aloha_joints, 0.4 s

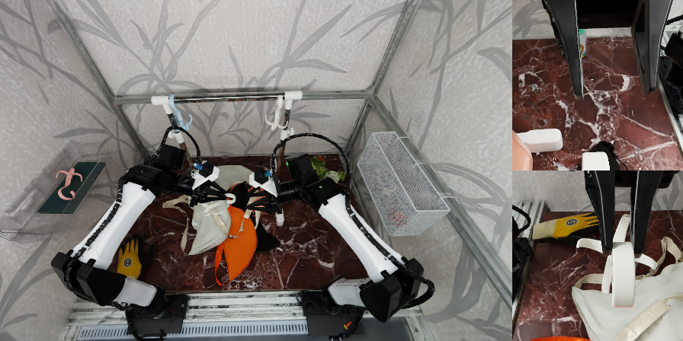R joints 27 77 79 -44 -56 -36, 231 -34 342, 0 93 -38, 100 -1 -1, 42. L joints -20 86 92 -63 63 52, 249 53 350, -7 -92 -39, -100 7 2, 12. Camera -116 -52 897, 65 0 -76, -2 -100 -1
[-0.355, 1.503, 1.606, -1.094, 1.091, 0.901, 0.13, 0.463, 1.348, 1.379, -0.775, -0.974, -0.627, 0.45]

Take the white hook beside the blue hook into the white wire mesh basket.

[-0.355, 1.503, 1.606, -1.094, 1.091, 0.901, 0.00, 0.546, 1.402, 1.405, -0.660, -0.870, -0.550, 0.45]
